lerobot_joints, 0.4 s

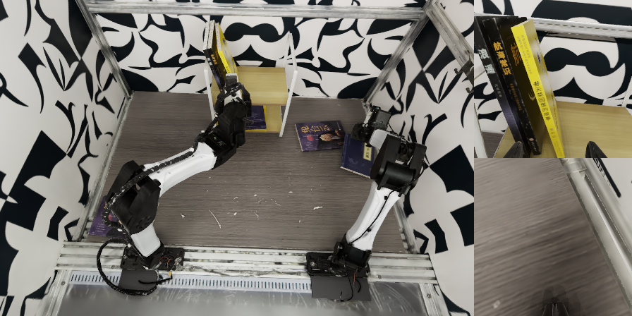R joints -19 131 88 -6 0 0, 542 -499 16, 62 -22 -75, -33 -94 0, 0. L joints -40 100 75 26 -45 -5, 457 56 333, 100 5 0, 5 -99 9, 46. Camera -125 38 904, 50 0 -86, 3 -100 2
{"right_j1.pos": -18.7, "right_j2.pos": 130.9, "right_j3.pos": 88.2, "right_j4.pos": -5.9, "right_j5.pos": -0.3, "right_j6.pos": -0.2, "right_grip.pos": 0, "left_j1.pos": -39.9, "left_j2.pos": 99.6, "left_j3.pos": 75.3, "left_j4.pos": 26.5, "left_j5.pos": -44.8, "left_j6.pos": -4.9, "left_grip.pos": 51}

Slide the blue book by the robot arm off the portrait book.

{"right_j1.pos": -18.9, "right_j2.pos": 122.2, "right_j3.pos": 70.3, "right_j4.pos": -4.2, "right_j5.pos": -0.7, "right_j6.pos": -0.7, "right_grip.pos": 0, "left_j1.pos": -39.9, "left_j2.pos": 99.6, "left_j3.pos": 75.3, "left_j4.pos": 26.5, "left_j5.pos": -44.8, "left_j6.pos": -4.9, "left_grip.pos": 51}
